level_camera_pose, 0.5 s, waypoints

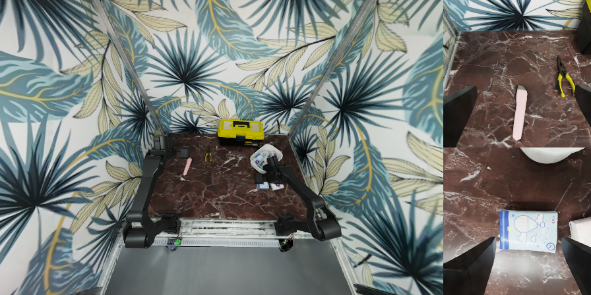R 290 807 350, -7 97 23, 100 7 1, 58. L -255 605 454, 3 64 76, 100 -2 -3, 86. Camera 891, 1 79 61, 100 -1 0
R573702338493597523600507501058 L436651363503564576600498497086

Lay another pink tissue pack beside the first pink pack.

R587698371476594525582506557059 L436651363503564577600498498086
